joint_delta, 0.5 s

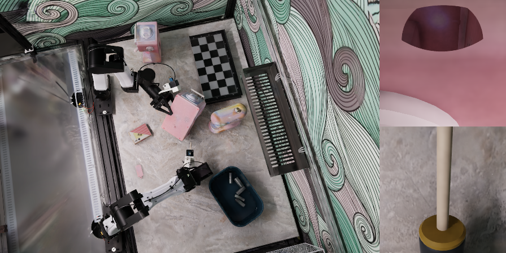R joints 23 117 79 -46 -11 -56, 355 -119 33, 4 22 -97, 98 -18 0, 25. L joints -3 102 15 74 49 -41, 317 159 110, 59 -79 -14, -44 -46 77, 46. Camera 343 -236 1417, 3 23 -97, 99 -13 0

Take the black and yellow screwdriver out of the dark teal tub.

R504514487529486507475 L495501501495499499455
